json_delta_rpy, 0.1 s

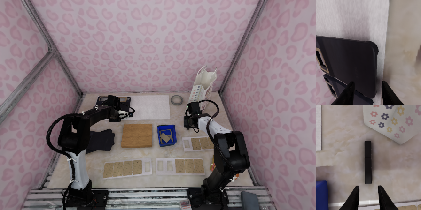R 401 -264 79, 49 -2 -87, -5 -100 0, 29. L 493 218 39, 49 -2 -87, -87 2 -49, 44. Camera -118 -55 890, 64 0 -77, -1 -100 0

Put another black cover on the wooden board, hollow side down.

{"right": {"grip": 0.32}, "left": {"position": {"x": -14.9, "y": 7.3, "z": 9.5}, "rotation": {"roll": -3.7, "pitch": 0.8, "yaw": 7.5}}}
